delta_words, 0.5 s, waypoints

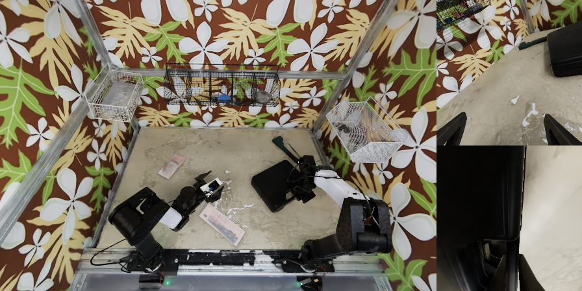R 367 825 357, -1 100 5, 49 5 -87, 13. L -6 760 406, 63 14 76, 64 45 -62, 87. Camera 882, 1 78 63, 100 -1 0

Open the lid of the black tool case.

R left 17 up 28 near 33 tipnear 14 cw 18 tipright 6 close 13 L right 138 down 23 near 53 tipaway 8 cw 29 tipleft 17 close 5
